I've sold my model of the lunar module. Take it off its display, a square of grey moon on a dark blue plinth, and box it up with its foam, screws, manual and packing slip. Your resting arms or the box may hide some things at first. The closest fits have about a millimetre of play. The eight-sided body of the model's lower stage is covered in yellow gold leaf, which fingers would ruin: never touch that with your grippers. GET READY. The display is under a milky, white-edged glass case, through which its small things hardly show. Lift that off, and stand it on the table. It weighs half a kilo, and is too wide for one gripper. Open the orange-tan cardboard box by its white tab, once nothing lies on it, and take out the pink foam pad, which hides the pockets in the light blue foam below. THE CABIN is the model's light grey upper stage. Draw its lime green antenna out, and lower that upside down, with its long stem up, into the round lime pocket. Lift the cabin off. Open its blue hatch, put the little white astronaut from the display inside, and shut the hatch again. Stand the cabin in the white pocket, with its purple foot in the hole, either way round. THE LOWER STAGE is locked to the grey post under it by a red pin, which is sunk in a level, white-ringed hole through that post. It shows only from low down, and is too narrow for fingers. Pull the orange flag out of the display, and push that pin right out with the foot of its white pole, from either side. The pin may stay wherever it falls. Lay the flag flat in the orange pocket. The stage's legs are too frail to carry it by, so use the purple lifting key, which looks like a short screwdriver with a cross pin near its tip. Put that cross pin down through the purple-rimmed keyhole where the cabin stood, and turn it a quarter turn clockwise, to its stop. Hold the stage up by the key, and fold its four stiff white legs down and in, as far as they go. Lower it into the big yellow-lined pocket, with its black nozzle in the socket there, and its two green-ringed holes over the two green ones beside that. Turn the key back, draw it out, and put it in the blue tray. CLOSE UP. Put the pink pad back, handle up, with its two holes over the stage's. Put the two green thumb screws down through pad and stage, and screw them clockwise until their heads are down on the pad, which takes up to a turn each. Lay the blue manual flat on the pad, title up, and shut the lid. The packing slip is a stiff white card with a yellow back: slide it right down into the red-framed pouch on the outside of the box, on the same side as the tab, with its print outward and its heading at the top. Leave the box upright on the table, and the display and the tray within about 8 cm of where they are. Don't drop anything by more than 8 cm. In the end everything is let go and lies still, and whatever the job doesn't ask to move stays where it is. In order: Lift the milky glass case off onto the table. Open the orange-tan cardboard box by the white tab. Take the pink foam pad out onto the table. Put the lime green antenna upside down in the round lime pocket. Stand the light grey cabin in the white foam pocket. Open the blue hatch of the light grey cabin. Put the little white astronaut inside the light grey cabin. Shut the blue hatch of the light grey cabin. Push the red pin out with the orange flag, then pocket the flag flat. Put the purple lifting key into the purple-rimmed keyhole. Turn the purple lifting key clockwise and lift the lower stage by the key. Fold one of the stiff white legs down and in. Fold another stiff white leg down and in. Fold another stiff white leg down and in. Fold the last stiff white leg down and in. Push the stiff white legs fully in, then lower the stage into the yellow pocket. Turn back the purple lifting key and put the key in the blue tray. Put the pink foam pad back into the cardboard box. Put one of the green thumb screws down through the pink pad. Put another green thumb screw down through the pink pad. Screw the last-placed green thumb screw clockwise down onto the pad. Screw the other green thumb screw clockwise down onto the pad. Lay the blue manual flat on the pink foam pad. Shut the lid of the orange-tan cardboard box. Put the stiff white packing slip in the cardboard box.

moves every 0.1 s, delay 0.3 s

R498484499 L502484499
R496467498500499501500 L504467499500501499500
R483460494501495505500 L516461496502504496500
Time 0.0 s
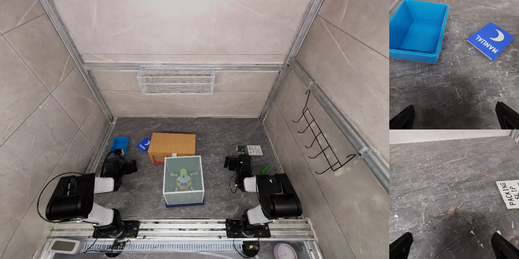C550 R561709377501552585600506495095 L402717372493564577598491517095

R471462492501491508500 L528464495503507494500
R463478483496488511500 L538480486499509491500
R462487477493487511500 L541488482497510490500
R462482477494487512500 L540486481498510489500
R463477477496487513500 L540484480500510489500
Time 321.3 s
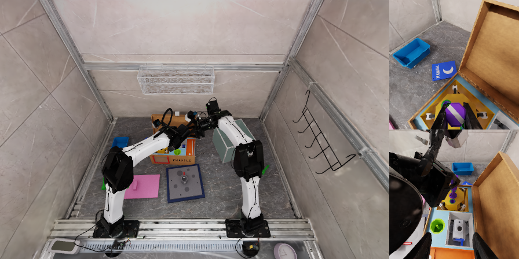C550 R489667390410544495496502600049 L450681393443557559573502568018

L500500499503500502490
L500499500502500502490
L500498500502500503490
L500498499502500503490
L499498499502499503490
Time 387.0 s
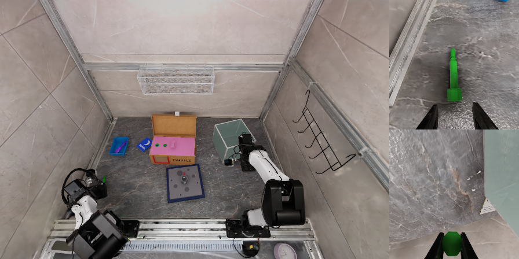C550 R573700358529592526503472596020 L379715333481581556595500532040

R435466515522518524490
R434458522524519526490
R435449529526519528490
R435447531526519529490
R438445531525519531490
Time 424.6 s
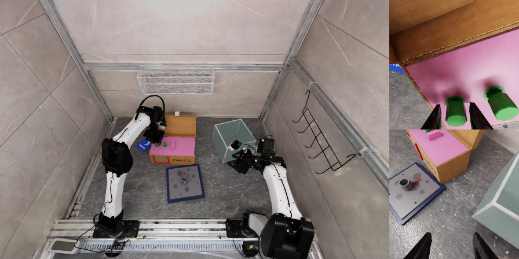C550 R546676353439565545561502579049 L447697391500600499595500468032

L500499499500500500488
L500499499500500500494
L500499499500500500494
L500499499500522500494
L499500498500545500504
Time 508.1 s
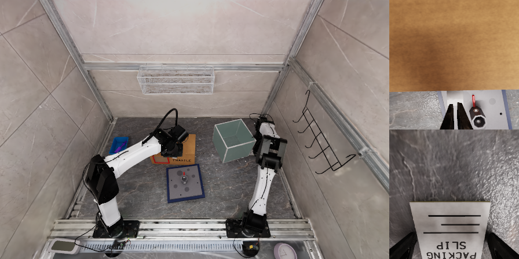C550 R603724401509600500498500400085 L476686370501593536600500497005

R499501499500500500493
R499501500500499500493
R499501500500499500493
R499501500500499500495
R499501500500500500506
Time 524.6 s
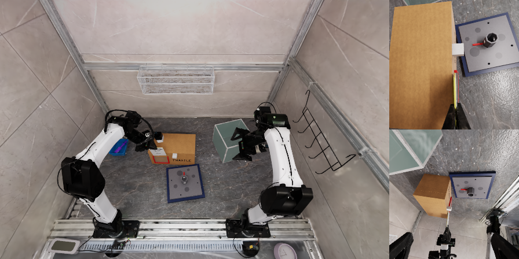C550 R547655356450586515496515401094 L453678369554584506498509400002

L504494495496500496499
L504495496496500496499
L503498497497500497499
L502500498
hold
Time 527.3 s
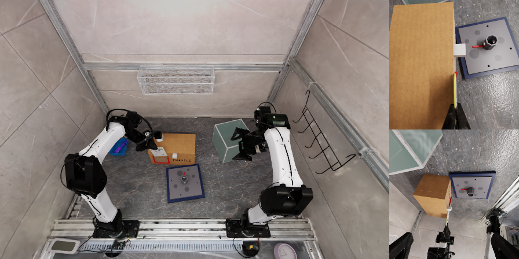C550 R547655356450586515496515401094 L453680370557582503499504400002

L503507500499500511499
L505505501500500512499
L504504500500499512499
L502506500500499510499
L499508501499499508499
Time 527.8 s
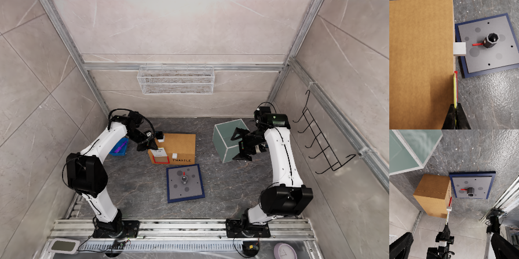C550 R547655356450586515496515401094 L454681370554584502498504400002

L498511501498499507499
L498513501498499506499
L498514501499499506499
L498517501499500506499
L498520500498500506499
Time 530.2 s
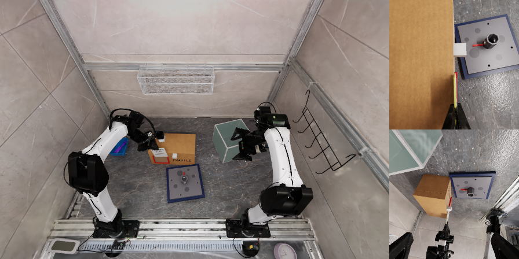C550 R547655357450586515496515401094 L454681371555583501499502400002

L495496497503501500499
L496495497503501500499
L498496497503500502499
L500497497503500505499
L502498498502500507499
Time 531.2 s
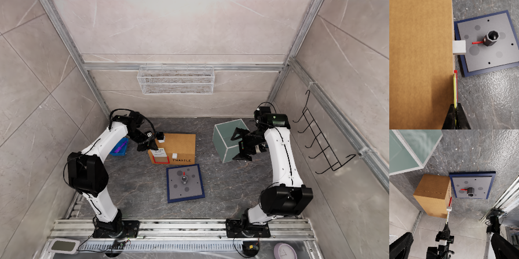C550 R547655357450586515496515401094 L453681370552585502497504400002

L499511503498498505499
L499513503498499504499
L499513502498499504499
L499516502498499504499
L499519501497499504499
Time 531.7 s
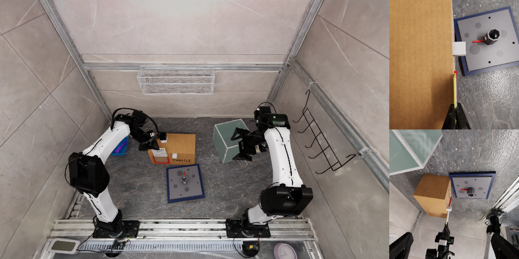C550 R547655357450586515496515401094 L455681370548588502497504400002

L500521501497499504499
L500524501497499504499
L500527501497499505499
L500500500500500500499
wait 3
L500500500500500499499
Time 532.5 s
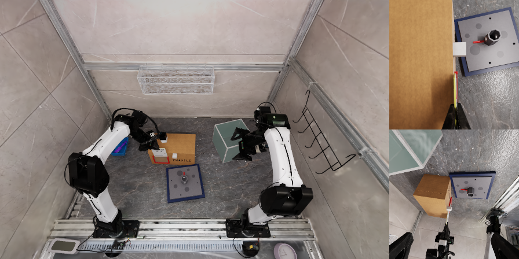C550 R547655357450586515496515401094 L455681370549587503498504400002

L497500500500500497499
L495500500499500495499
L492500499499500495499
L493501498499500496499
L495502497
L496502497
L496502497
L496502497499501500499
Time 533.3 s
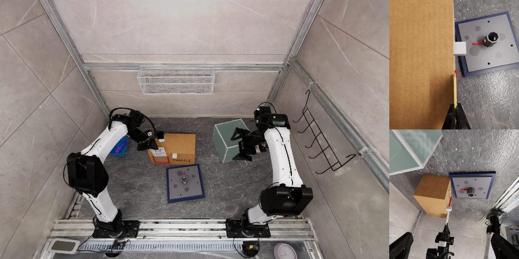C550 R547655357450586515496515401094 L453680370552585502499503400002

L496502497
L497502498
L497502499
L497502499
L497502499
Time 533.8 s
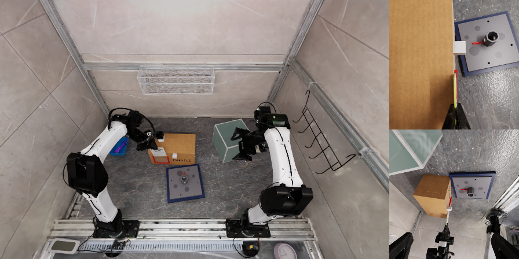C550 R547655357450586515496515401094 L453680370553585502498504400002

L498501499
L498502499
L498502499
L499502499
L499502499
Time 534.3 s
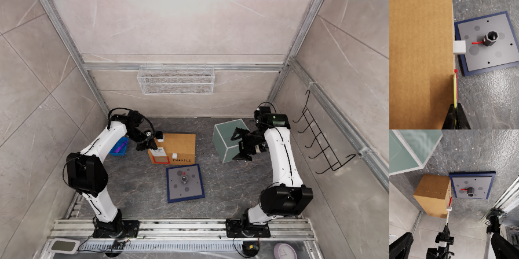C550 R547655357450586515496515401094 L452680370553585502498504400002

L499502499
L499502499
L499502499
L499502499
L499502499
L499502499
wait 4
L500501501501500502499
L501501501501500504499
L502502501501500505499
L503502501501500505499
L503502502501499506499
L503502503501499506499
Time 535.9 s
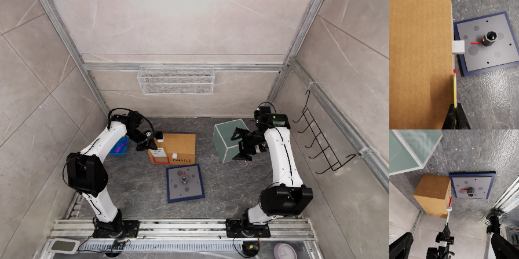C550 R547655357450586515496515401094 L452680370553585501497503400002

L503503503500498506499
L503503503500498505499
L503504503499498505499
L503505503499499505499
L503507503498499504499
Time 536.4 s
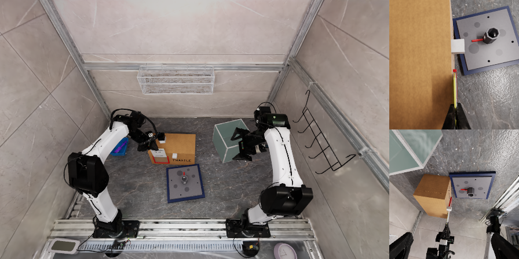C550 R547655357450586515496515401094 L453682370549587502497504400002

L503507502499499504499
L503507502499499503499
L502508501
L502508501
L502510501
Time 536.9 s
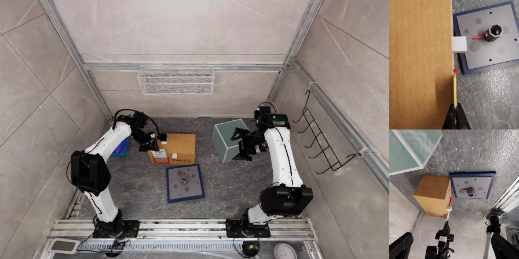C550 R547655357450586515496515401094 L454684370546589501497502400002

L503511501
L503510501
L502510501498499501499
L503510502
L503510501
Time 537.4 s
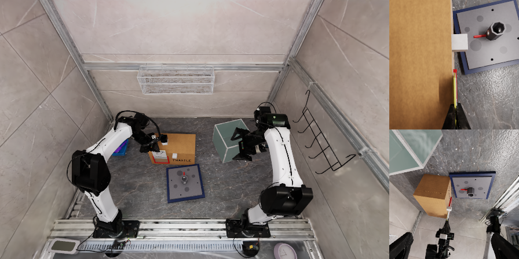C550 R547655357450586515496515401094 L454687370546589501497502400002

L503508500
L503504500
L503502500
L503502500
L503502500
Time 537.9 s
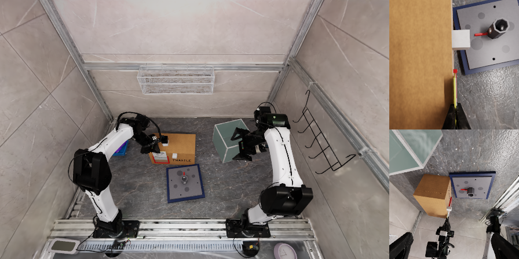C550 R547655357450586515496515401094 L454690371545589500498501400002

L503502500
L502502500
L502501500
L502501500
hold
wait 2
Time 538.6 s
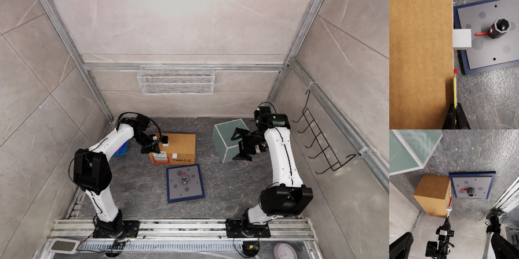C550 R547655357450586515496515401094 L454690371545589500498500400002

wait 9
L501499500500501499514
L501499500500501499511
L501499500500501499507
hold
hold
hold
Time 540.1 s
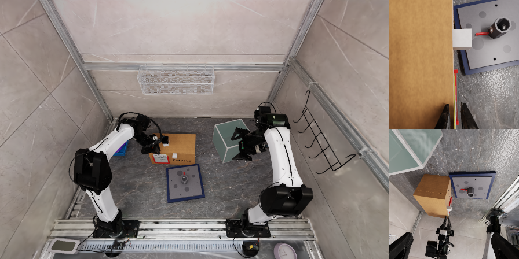C550 R547655357450586515496515401094 L455691371544590499498500400013

hold
hold
hold
L500498501
L500498501
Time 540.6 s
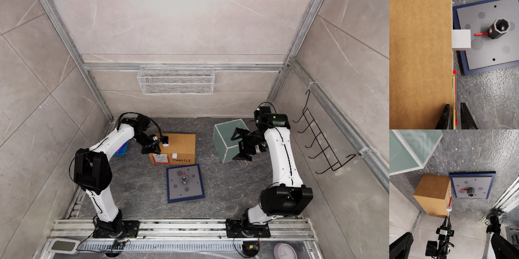C550 R547655357450586515496515401094 L455691370545589499498500400012

L500499502
L500498502
L500499502
hold
hold
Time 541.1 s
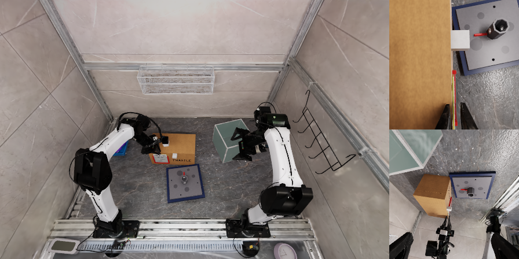C550 R547655357450586515496515401094 L455691370545589499498500400012

hold
L499489500
L499479500
L496475494500500500505
L493478486499500501505
L485485470497500501526
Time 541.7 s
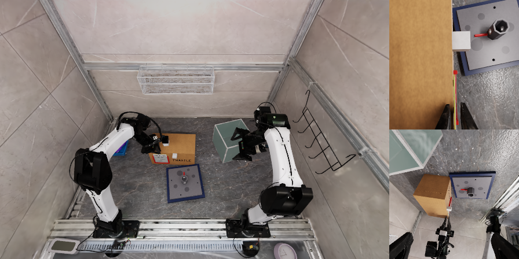C550 R547655357450586515496515401094 L455689371545589499498500400012

L480484461498500501523
L482486467500500501512
L482488468
L483493471
L483497471
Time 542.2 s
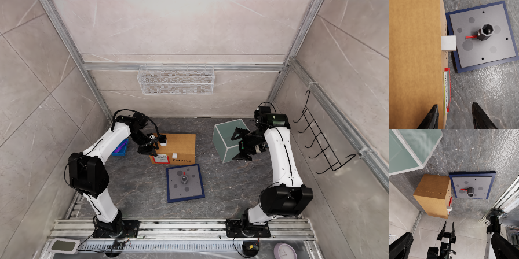C550 R547655357450586515496515401094 L452682365545589498497499400039

L484495474
L486495477
L488497479
L489498482
L491498484
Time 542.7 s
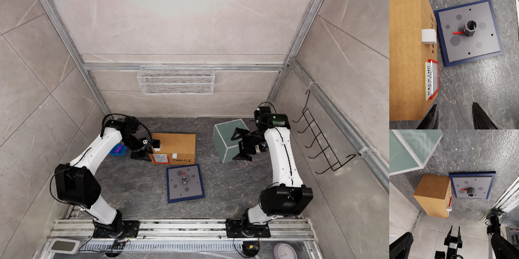C550 R547655357450586515496515401094 L448679356545589498496500400040

L491499485
L492499484500498500500
L491499484
L492498486
L494498490
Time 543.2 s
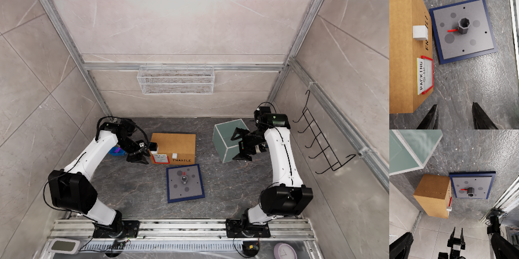C550 R547655357450586515496515401094 L445678352545589498496500400040

L496500492
L496501492
L496501492
L496501492
L497500494
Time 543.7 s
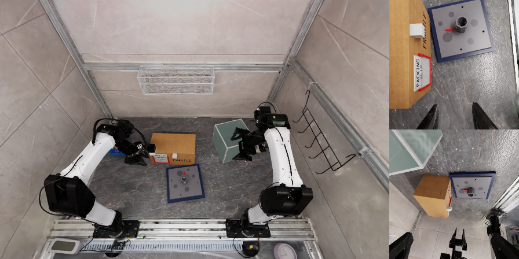C550 R547655357450586515496515401094 L444678350545589499497501400040

L499499497
hold
hold
hold
hold
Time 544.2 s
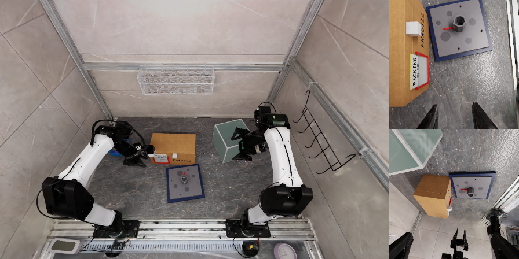C550 R547655357450586515496515401094 L443678348545589499498500400040

hold
hold
hold
hold
hold
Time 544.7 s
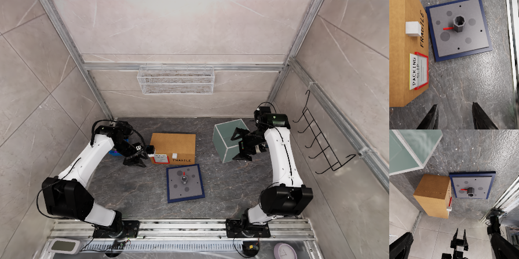C550 R547655357451586515496515401094 L443678348545589499498500400040

hold
hold
hold
hold
hold
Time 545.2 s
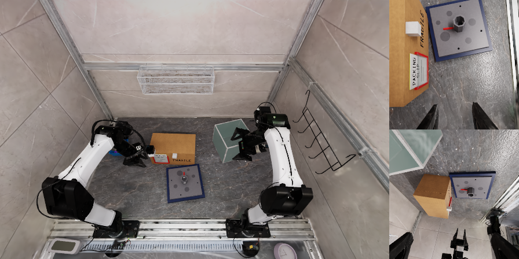C550 R547655357451586515496515401094 L443678348545589499498500400040

done
